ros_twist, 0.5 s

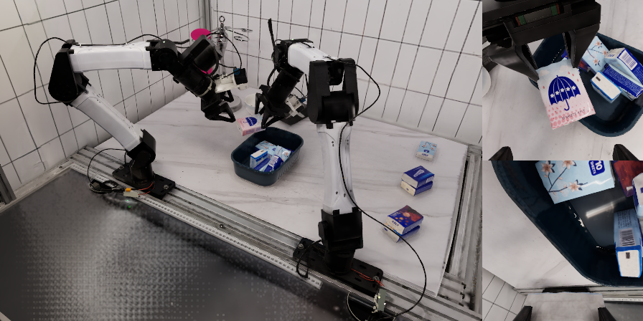R 277 55 156, -16 43 -89, -59 -76 -26, 43. L 200 116 212, 56 -39 -73, -78 -54 -31, 75. Camera -589 -391 718, 69 41 -59, 52 -86 1

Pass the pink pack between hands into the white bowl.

right_twist: {linear: {x: -0.016, y: 0.010, z: 0.013}, angular: {x: 0.28, y: 0.22, z: -0.21}}
right_gripper: {position: 0.033}
left_twist: {linear: {x: 0.000, y: -0.001, z: 0.001}, angular: {x: 0.01, y: 0.01, z: 0.00}}
left_gripper: {position: 0.076}
